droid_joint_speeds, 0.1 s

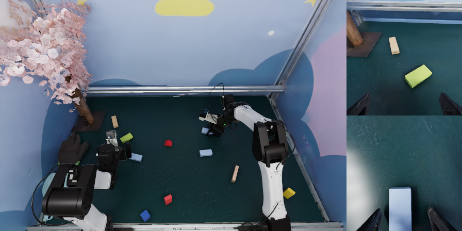R joints 9 134 106 -46 -26 -58, 487 -151 19, 15 47 -87, 94 -33 -1, 63. L joints -1 92 19 49 -6 -2, 377 314 65, 91 9 -41, 9 -100 -2, 96. Camera -112 56 876, 63 -1 -77, -1 -100 0

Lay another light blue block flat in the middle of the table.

[0.00, 0.02, 0.06, -0.03, 0.00, 0.00, 0.35, 0.00, 0.00, 0.00, 0.00, 0.00, 0.00, 0.00]
